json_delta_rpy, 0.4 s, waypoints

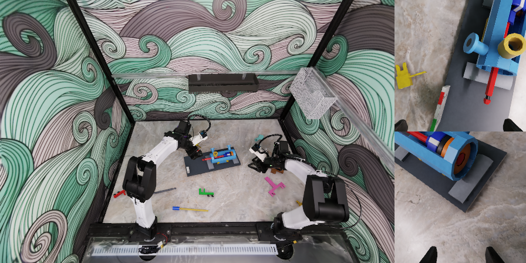R 324 -234 85, 36 59 -72, 75 -64 -15, 46. L 397 76 128, 27 -49 -83, -88 -47 -1, 92. Camera -114 61 905, 64 1 -77, -1 -100 -2

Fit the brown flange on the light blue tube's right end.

{"right": {"position": {"x": -12.3, "y": -35.0, "z": -5.4}, "rotation": {"roll": -9.4, "pitch": 4.1, "yaw": -22.4}, "grip": 0.48}, "left": {"position": {"x": 57.7, "y": 40.9, "z": 2.3}, "rotation": {"roll": -2.3, "pitch": -3.3, "yaw": 23.8}}}
